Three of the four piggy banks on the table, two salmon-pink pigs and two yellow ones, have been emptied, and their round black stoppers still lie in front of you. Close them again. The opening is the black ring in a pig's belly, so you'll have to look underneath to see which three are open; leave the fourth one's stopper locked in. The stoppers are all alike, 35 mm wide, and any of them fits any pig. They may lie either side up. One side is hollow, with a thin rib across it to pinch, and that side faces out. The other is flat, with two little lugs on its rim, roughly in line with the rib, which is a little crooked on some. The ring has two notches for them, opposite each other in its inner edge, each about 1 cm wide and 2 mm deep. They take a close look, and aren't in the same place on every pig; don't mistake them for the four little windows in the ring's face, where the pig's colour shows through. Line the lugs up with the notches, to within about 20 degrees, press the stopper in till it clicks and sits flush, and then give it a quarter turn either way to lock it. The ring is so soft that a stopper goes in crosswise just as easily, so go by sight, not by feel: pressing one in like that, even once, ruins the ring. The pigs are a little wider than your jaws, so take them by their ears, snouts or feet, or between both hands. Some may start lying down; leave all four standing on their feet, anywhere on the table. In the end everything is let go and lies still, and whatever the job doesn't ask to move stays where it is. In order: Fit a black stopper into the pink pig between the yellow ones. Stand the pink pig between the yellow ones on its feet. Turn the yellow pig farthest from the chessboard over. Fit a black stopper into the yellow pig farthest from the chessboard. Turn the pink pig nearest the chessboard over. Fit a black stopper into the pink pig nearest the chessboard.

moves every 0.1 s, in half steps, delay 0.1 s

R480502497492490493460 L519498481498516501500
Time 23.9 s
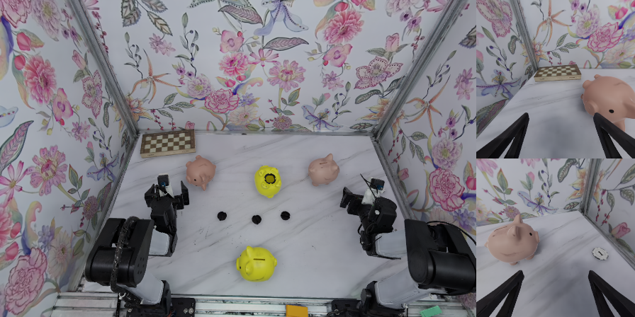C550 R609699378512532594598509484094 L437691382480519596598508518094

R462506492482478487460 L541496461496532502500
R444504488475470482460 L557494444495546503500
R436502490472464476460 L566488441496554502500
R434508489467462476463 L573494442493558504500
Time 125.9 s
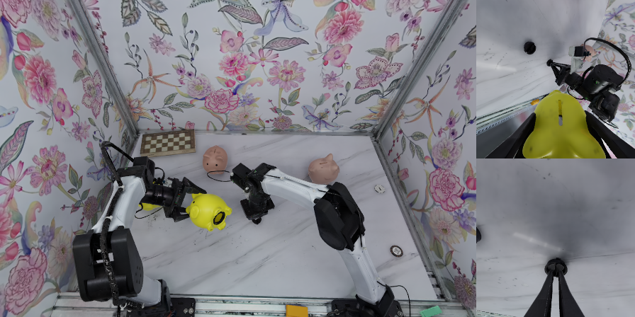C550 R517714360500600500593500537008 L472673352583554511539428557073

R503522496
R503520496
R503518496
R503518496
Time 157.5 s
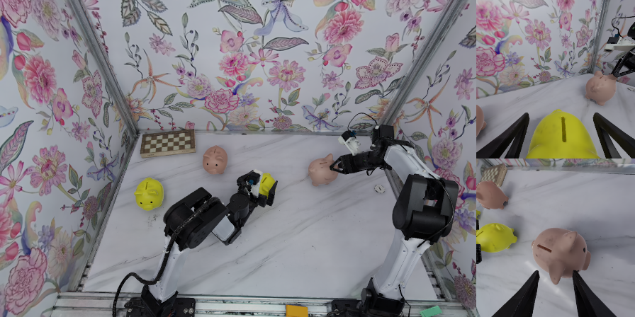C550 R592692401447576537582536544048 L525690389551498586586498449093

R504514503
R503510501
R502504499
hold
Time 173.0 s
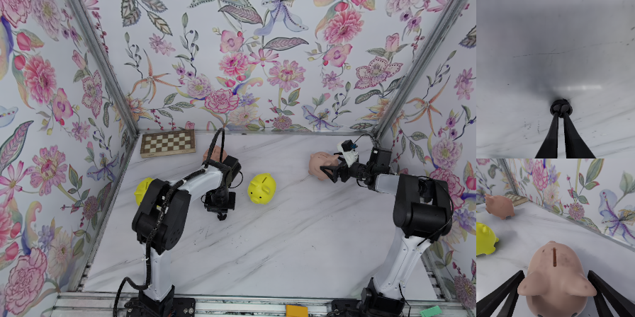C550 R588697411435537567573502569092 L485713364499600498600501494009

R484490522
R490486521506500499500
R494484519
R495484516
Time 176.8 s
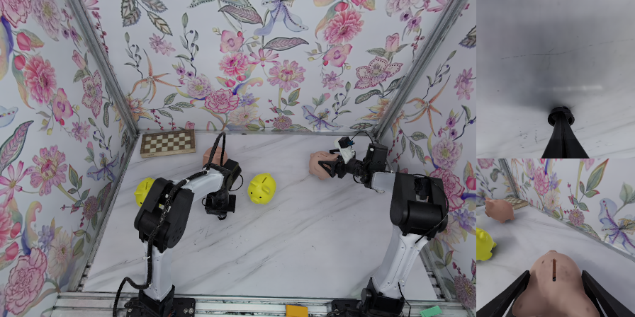C550 R586694415434533568572500570074 L485717364499600498600501493001

R500508496 L501458502
R500508496 L500452500
R501508497 L498452496
R501508497 L496454493
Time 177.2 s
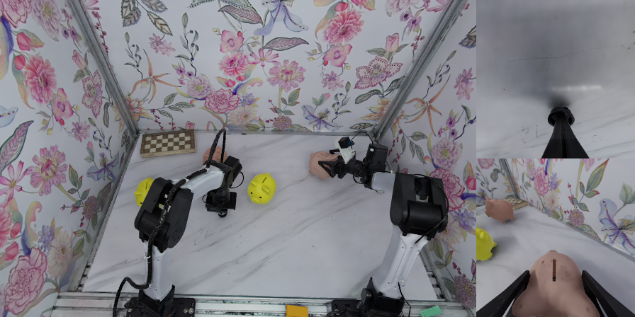C550 R586694415434533568572500570074 L486714365499600498600501493001

R501508497 L496456493
R501508497 L497454495
R501508497 L499452498
R501506497 L500448500505500497500
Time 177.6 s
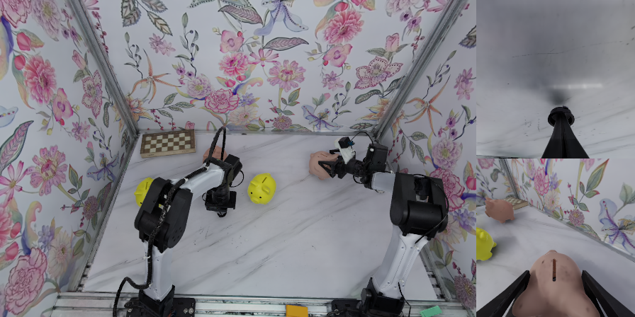C550 R586694415434533568572500570074 L485712364497600496600502493001

R501506497 L500450500507500496500
R501506497 L499456498507500496500
R501504497 L499462498507500496500
R501504497 L500466500505500497500
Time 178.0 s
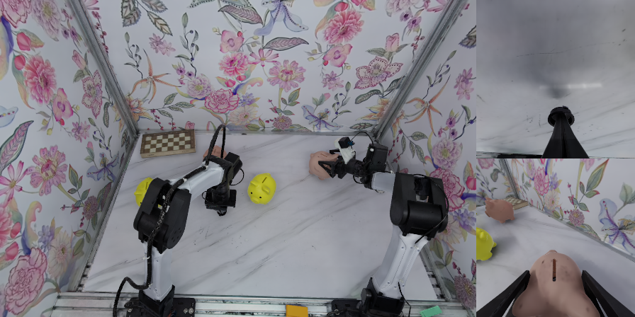C550 R586694415434533568572500570074 L485710364498600496600502493001

R501504497 L500466500505500497500
R499504498 L500466500505500497500
R499504498 L500472500505500497500
R500504500 L500480500
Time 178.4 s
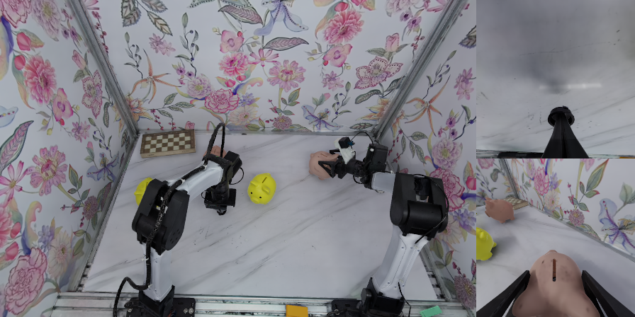C550 R586694415434533568572500570074 L485707364498600497600502493001

R502504499 L500492500
R502504499
hold
R500504500
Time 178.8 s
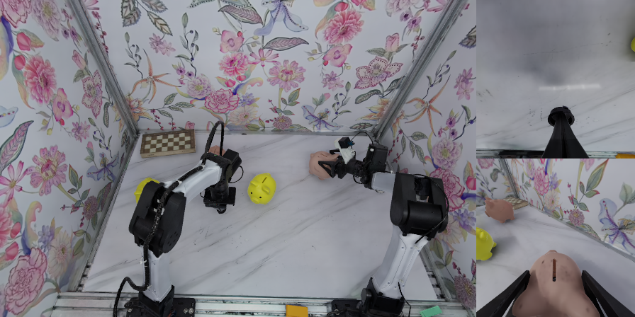C550 R586694415434533568572500570074 L485705364499600498600501493001

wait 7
R500474491496500500490 L519490488515506494500
R501446484 L537474476528512488500
R501446484 L533474476526510489500
R488438472488500511490 L539462480533512485500
R477432465481502521490 L543462487539512484500
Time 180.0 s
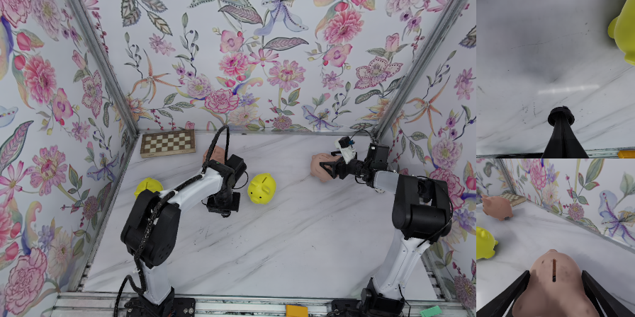C550 R587694412438540567574503567074 L491702359504600506599497487001

R470428455472504528490 L545464474544514484500
R467428454468506534490 L556456473549516481500
R462426457469506536490 L558450481552514478500
R458424459469506536490 L556452487552514478500
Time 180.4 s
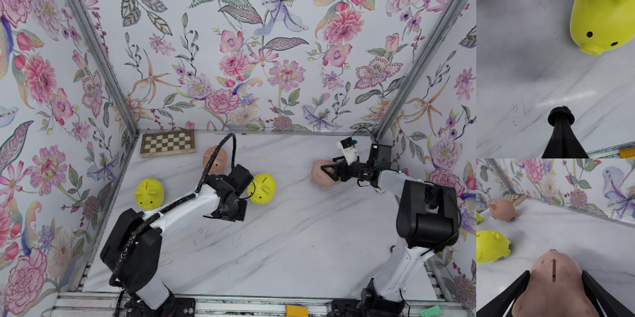C550 R586693404439550562577522559074 L498696352514596524597492476001

R456422458470506538490 L556452487552512478500
R457418459470506538490 L558450486553512477500
R458414463473508539490 L558446486553512477500
R458410467476508537490 L557442489555512476500
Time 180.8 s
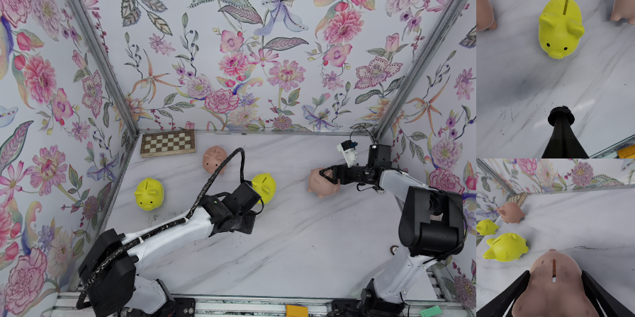C550 R582693395437557552577546544074 L507689345527587542592489463001

R459406469479510538490 L558440490555510476500
R458402472481510537490 L560440489556510473500
R459402474482510539490 L559436488556510473500
R458402475482510539490 L559432488556510473500
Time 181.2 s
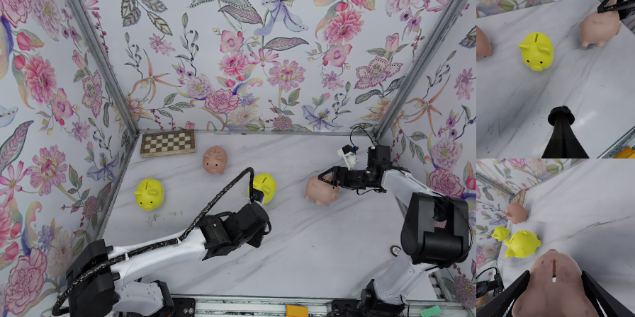C550 R579691386434562542574563523074 L516683339540572557587490451001

R457402477483510540490 L559428488557512471500
R454400476484508542490 L558424486557512471500
R454400476484508544490 L557424484557512471500
R453398475483510545490 L558418481558512468500
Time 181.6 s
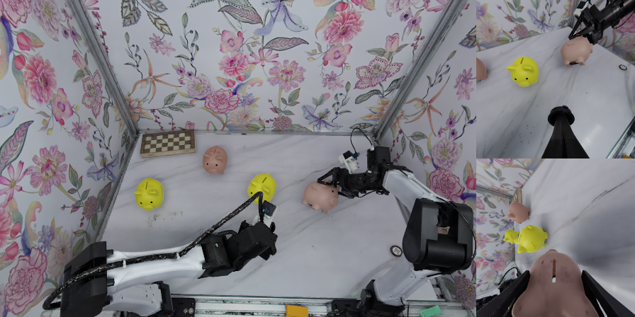C550 R576689378432565534569572500074 L526677334553553566580494440001

R451398476483510545490 L561424491552510471500
R450400474481510546490 L561434505547508473500
R450402474482510548490 L555454523535502480500
R452406473480512549490 L544472533523500484500
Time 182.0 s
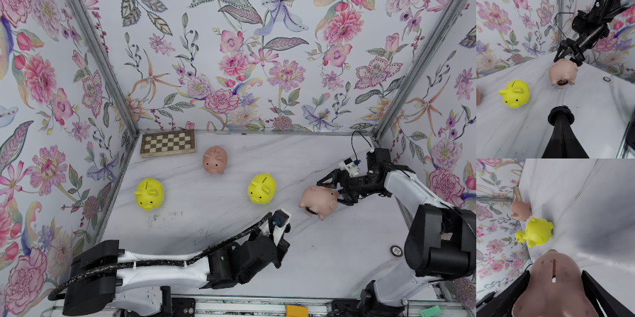C550 R573686371427564525560577478074 L535670331563533570574500433001

R454406476484512547490 L527476526516498487500
R455406483489510544490 L515472519511498487500
R460408492494508541490 L508466512509500486500
R464414505505504536490 L507468510507500487500
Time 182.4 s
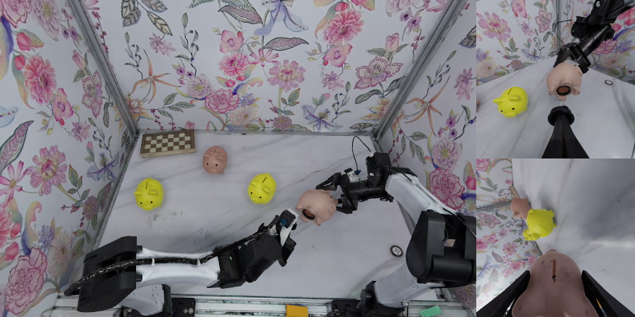C550 R570684364423560519549576457074 L539670333564529571574503433001

R468418508508504534490 L506472511507500487500
R469418509512504532490 L506474508506500490500
R468418508512504532490 L505478506504500491500
R469416509512502532490 L504486503503500494500
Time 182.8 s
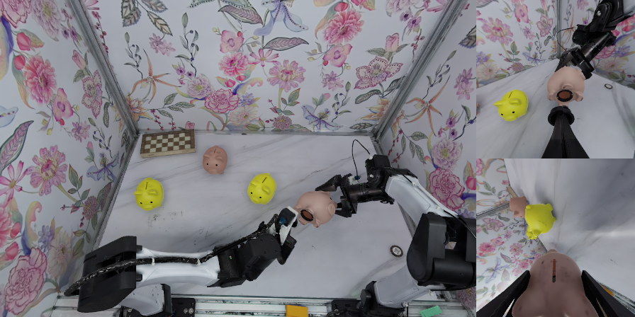C550 R568683360420558516543573448074 L539668334565525572574502433001

R469418509512502532490 L504492503
R472420510514502531490 L501496502
R472420516519502528490
R474422520523500527490 L500506500
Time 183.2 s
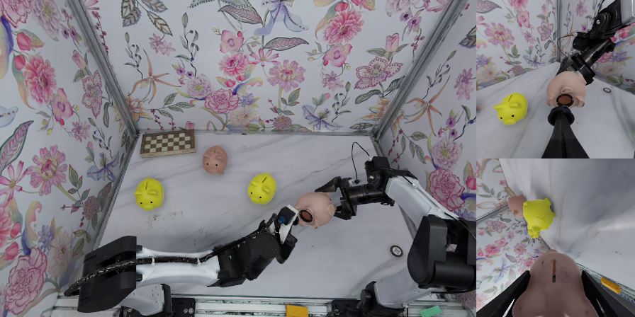C550 R567682358419557514539571441074 L540666335565522572574500433001

R477422525526500525490 L500506500
R477424525526498525490 L500506500
R478424527528498524490 L500504500
R478424527528498524490
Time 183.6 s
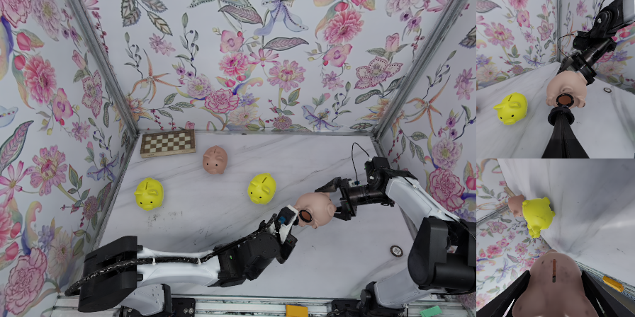C550 R567682357418556514538570440074 L540666335565522572574500433001

R480428526528498524490
R484440526524498521490
R489456522520498517490
R491472514511498512490
